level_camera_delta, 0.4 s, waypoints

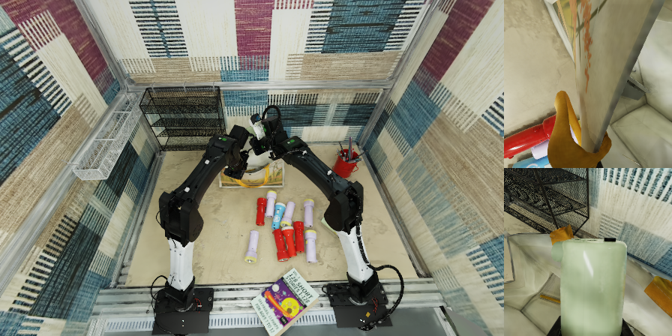R 3 625 651, -45 55 71, 84 -1 54, 35. L -55 683 535, 16 93 32, 38 -36 85, 4. Camera 880, -1 78 63, 100 2 0

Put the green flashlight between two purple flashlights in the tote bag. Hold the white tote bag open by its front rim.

R482581507484496490465 L499500502501498502496
